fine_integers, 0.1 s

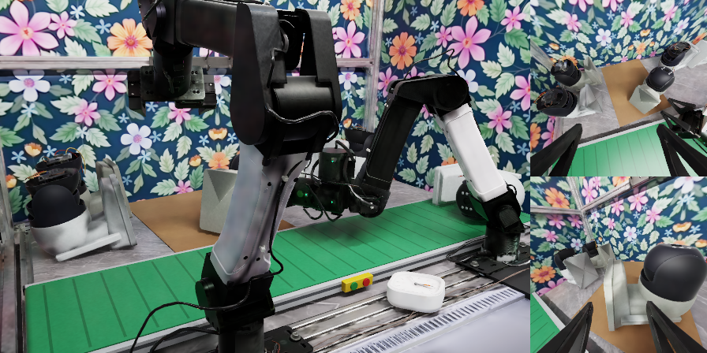R 353 61 131, 88 48 0, 47 -86 -18, 70. L 335 262 314, 77 -25 -58, -31 -95 0, 96. Camera -436 544 411, 81 -51 -27, -53 -85 1
35262,6124,13098,-19124,-3015,-18303,7035,33493,26229,31433,26407,-4260,13550,9595

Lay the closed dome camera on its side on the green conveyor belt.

35175,6170,12863,-19245,-3050,-18208,7044,33500,26229,31439,26410,-4260,13543,9635
